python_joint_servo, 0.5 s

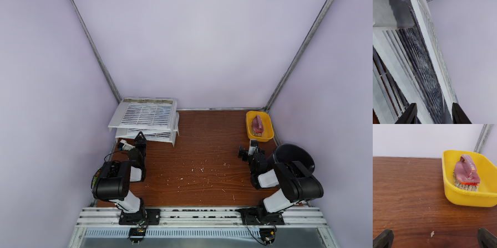R joints 5 91 10 67 12 -2, 354 -311 89, 95 -13 -27, -11 -99 9, 93. L joints 4 92 17 76 -7 -72, 392 342 162, 99 15 0, 5 -31 95, 42. Camera -112 53 891, 63 2 -78, 0 -100 -2
right.servo_j([0.081, 1.591, 0.169, 1.172, 0.205, -0.040])
right.gripper.move(0.093)
left.servo_j([0.062, 1.610, 0.298, 1.324, -0.114, -1.252])
left.gripper.move(0.042)

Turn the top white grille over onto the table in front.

left.servo_j([0.063, 1.604, 0.365, 1.274, -0.200, -1.587])
